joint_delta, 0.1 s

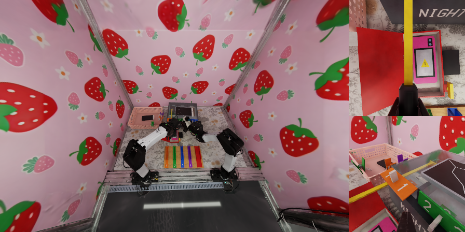R joints 34 109 49 50 -14 -3, 408 7 147, 68 72 -16, 73 -69 0, 0. L joints -39 94 73 -49 -15 -32, 312 112 126, 42 0 -91, -7 -100 -3, 20. Camera -119 87 893, 63 -2 -77, -3 -100 0

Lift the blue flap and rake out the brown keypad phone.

R498500500500502500500 L471450467482487477480
